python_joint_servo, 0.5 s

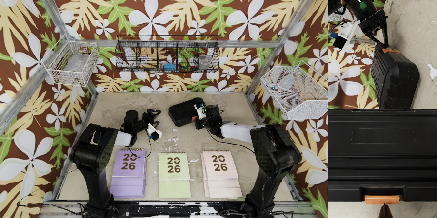R joints 18 110 60 9 -2 -4, 465 -140 60, 68 28 -68, 38 -92 1, 0. L joints -15 113 48 48 33 95, 442 91 111, 62 -74 -26, -24 13 -96, 77. Camera -45 62 795, 63 0 -78, 0 -100 0
right.servo_j([0.311, 1.926, 1.042, 0.162, -0.043, -0.068])
right.gripper.move(0.000)
left.servo_j([-0.254, 1.964, 0.832, 0.831, 0.574, 1.655])
left.gripper.move(0.077)

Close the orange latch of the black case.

right.servo_j([0.310, 1.928, 1.050, 0.146, -0.061, -0.077])
left.gripper.move(0.078)
